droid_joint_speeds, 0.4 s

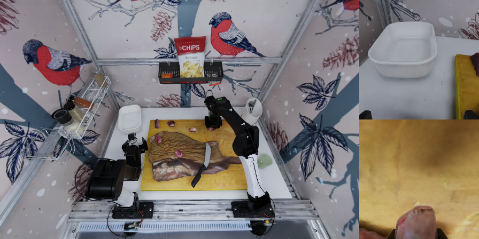R joints 20 137 135 -84 1 22, 447 -142 102, 5 1 -100, -3 -100 -1, 32. L joints 0 87 12 61 -15 -3, 357 340 106, 94 25 -24, 25 -97 -3, 85. Camera -126 62 876, 65 0 -76, -1 -100 -1

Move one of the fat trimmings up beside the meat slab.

[0.28, -0.01, -0.10, 0.13, 0.21, 1.19, 0.69, 0.00, 0.00, 0.00, 0.00, 0.00, 0.00, 0.00]
